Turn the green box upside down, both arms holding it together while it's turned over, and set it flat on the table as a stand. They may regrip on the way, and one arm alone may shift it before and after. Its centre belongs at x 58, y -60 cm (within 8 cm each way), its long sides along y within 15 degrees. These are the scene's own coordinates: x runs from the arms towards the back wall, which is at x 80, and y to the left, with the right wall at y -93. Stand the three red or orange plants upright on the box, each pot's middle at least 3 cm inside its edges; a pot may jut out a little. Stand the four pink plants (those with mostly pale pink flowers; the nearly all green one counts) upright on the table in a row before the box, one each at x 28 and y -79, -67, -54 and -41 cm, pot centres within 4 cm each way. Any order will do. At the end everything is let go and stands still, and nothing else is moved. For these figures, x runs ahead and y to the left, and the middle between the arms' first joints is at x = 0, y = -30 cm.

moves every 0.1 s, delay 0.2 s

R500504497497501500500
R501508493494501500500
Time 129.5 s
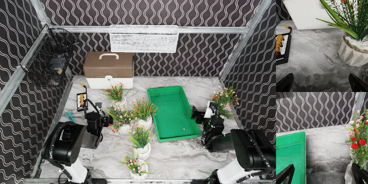C551 R595697381506520598599509492100 L447709382500541591600504498099

R501511486490502500500
R502510479488503500500
R502510471485504500500
R501512466482505500500
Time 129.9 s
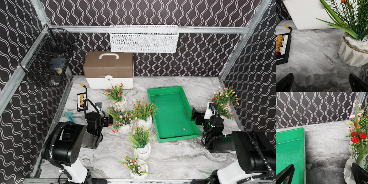C551 R595699378507527596599508490100 L447709382500541591600504498099

R501515462479505501500
R504519460477505501500
R509523459474505501500
R513522460473505501500
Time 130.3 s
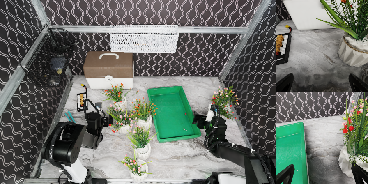C551 R595697368510538592599507487100 L447709382500541591600504498099

R523518465474505501500
R531514469475505502500
R535514477478505501500
R532513484481503501500
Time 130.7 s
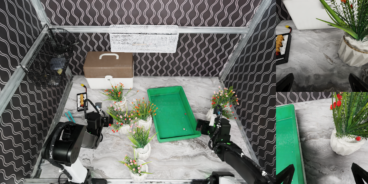C551 R602700358515558580598504479100 L447709382500541591600504498099

R523509491487501501500
R517505496492501501500
R507499500497499500500
R503495502
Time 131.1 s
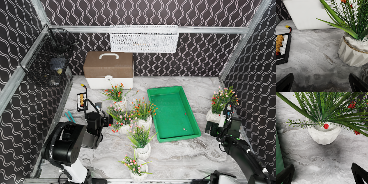C551 R612705354519571568596501472100 L447709382500541591600504498099

R501493503
R501493504
R502492504
R502492504
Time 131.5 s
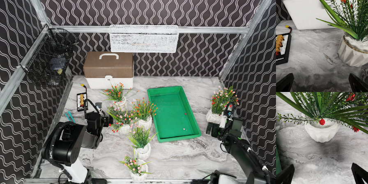C551 R612705353518572567596501472100 L447709382500541591600504498099

R502493504
R500496502
hold
hold
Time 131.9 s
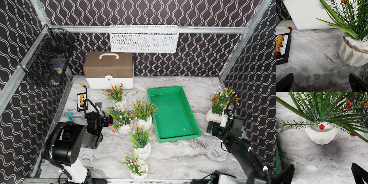C551 R612703354519571568596501473100 L447709382500541591600504498099

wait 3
R502499506501500500500
R503498512503500499500
R506503523504500499500
R509506532505500499500
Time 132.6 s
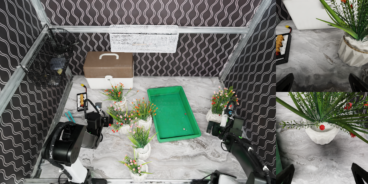C551 R612704355518572567596501473100 L447709382500541591600504498099

R512511541505500499500
R513512547505500499500
R514511548505500498500
R513510546505500498500
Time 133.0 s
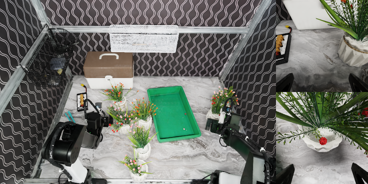C551 R615710364518573566596501473100 L447709382500541591600504498099

R512507541505500499500
R511506536504500499500
R508504527503500499500
R506504519
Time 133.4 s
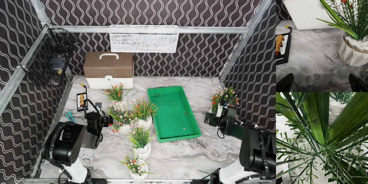C551 R618715376518573566596501473100 L447709382500541591600504498099

R504503510
R502503505
R502502502
R502502502
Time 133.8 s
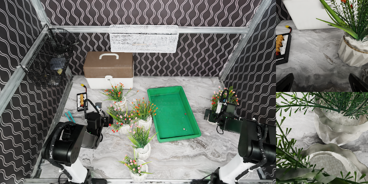C551 R620716381518572567596501473100 L447709382500541591600504498099

R502502502
R502502502
R501502501500501500494
R501501500500501500494
R501500500500501500488
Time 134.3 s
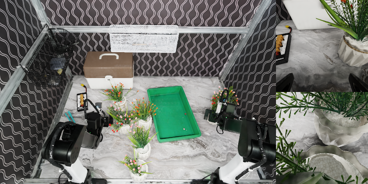C551 R620716381518571568596501473098 L447709382500541591600504498099

R501500500500501500488
R501500500500500500488
R500500500500500500494
R500498497498500501494
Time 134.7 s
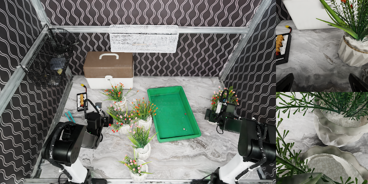C551 R620716381518571568596501473092 L447709382500541591600504498099

R499496494496501501494
R500482491496502501504
R501468489496503501500
R511457472499511500500
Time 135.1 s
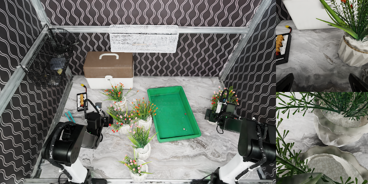C551 R620716381518573566596501473092 L447709382500541591600504498099

R522448461503520499500
R532458443504528498500
R536479428503532498500
R534500417499533500500
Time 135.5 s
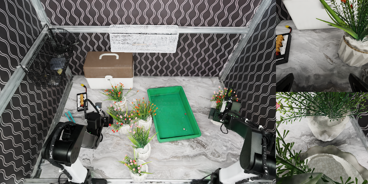C551 R624702372526572564592501461092 L447709382500541591600504498099

R533508415497533501500
R533502420499533500500
R533497424502532498500
R533497431503530497500
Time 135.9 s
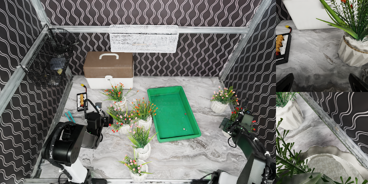C551 R635703347545574550574500433092 L447709382500541591600504498099

R532500436504528496500
R525510454503521496500
R518518470504515496500
R509522487504508496500
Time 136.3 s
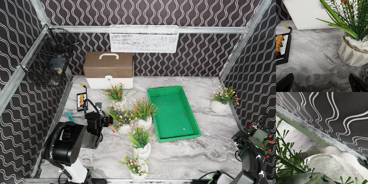C551 R645705326560572535550501413092 L447709382500541591600504498099

R507520497504504495500
R506512501504503495500
R506506502503502496500
R507498502504502495500
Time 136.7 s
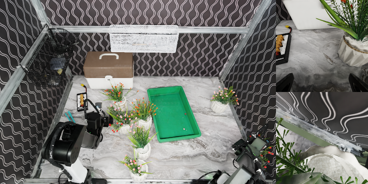C551 R644716321559575530546499411092 L447709382500541591600504498099

R504498500503502496500
R503497499502502497500
R502497499502502497500
R502497499502502498500
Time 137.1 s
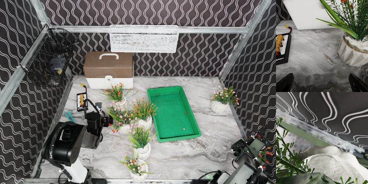C551 R645716322561573531546500411092 L447709382500541591600504498099

R502497499502502498500
R502497499501502498500
R502497499
R502497499
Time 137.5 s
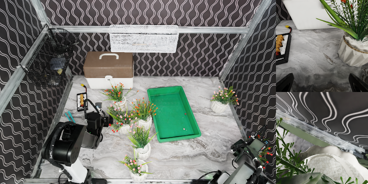C551 R645716322561573531545501411092 L447709382500541591600504498099

R501497500
R501498501
R501498501
hold
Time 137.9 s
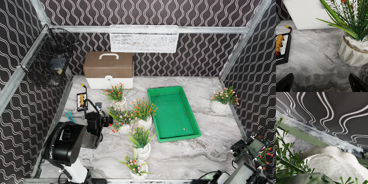C551 R646715321563572531544500410092 L447709382500541591600504498099

hold
R500499501500499500514
R500499501500499500508
R499500501500499500506
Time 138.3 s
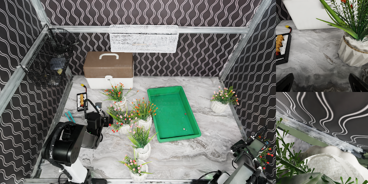C551 R646715321563572531544500410092 L447709382500541591600504498099

R497504498
R491508493496500504500
R486509489495501505500
R476507482494501506500
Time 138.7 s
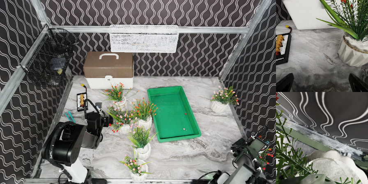C551 R647714322564570532544501410098 L447709382500541591600504498099

R468505476493502507500
R461503471492503508500
R457503467490504509500
R458496463490506509500
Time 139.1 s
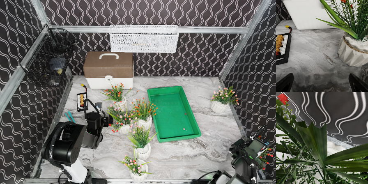C551 R641709320566568533543502410098 L447709382500541591600504498099

R460484462491507507500
R465469474495505503500
R467463485498503500500
R464473512499494500500
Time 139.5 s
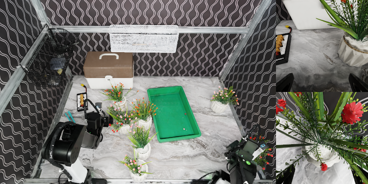C551 R630700315565567535544504410098 L447709382500541591600504498099

R464480533502488498500
R467492555503481497500
R470496570505476495500
R480495576508474494500
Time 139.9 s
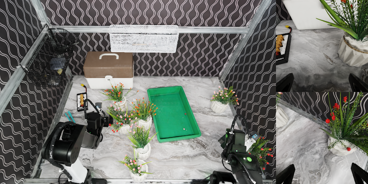C551 R616692326556567549562505422098 L447709382500541591600504498099

R485497578509471493500
R494502575508470493500
R502504572508470493500
R510507569507471493500
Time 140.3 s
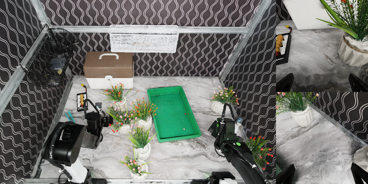C551 R613693347547561564578505438098 L447709382500541591600504498099

R512510566506471493500
R513509557506474495500
R512506550506478496500
R509499539506484497500
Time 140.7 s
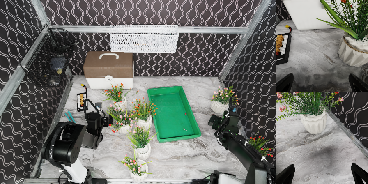C551 R620703364535562570589501455098 L447709382500541591600504498099

R506497529505489498500
R502497517503492499500
R500498510501494500500
R498499506500496500500
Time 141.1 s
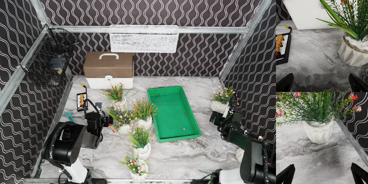C551 R624704372529558576593500464098 L447709382500541591600504498099

R498500505500497501500
R498502503
R498502503
R498502503
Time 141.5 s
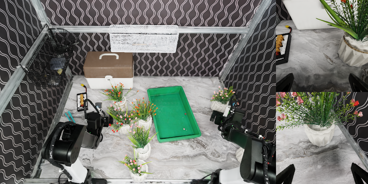C551 R624703373528558577594500466098 L447709382500541591600504498099

R499501502
hold
hold
hold
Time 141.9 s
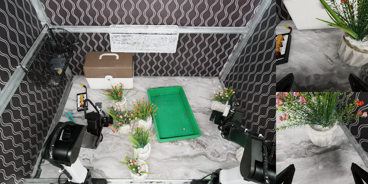C551 R624704374526558577594501467098 L447709382500541591600504498099

hold
R502501504501500499500
R504501509
R508506521
R511509530502500499500
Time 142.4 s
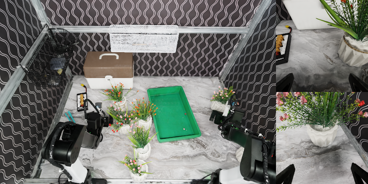C551 R624704374526558577595501467098 L447709382500541591600504498099

R515515539
R515518543
R515516542502500499500
R514513540
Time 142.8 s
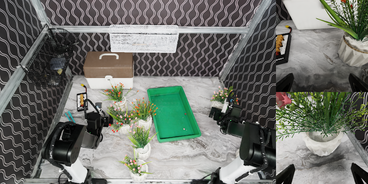C551 R628711385526559576595501467098 L447709382500541591600504498099

R512508534502500499500
R511508530
R508507521
R505506515
